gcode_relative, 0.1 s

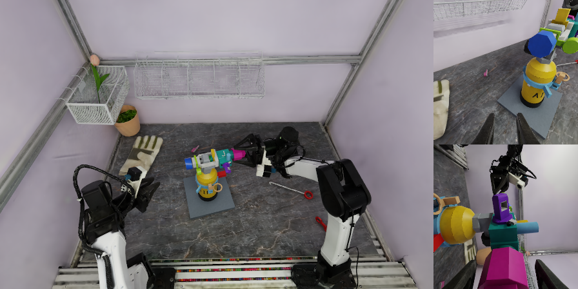R 349 -17 262, -22 97 2, 9 0 100, 67. L 256 272 229, 76 -58 -29, -61 -79 -1, 23. Camera -110 67 878, 63 -2 -77, -2 -100 0

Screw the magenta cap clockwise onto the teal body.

T1 G91 G1 X0.0 Y-0.1 Z0.8 A0.0 B0.0 C0.1 S67.9
T2 G91 G1 X0.0 Y0.0 Z0.0 A0.0 B0.0 C0.0 S22.3
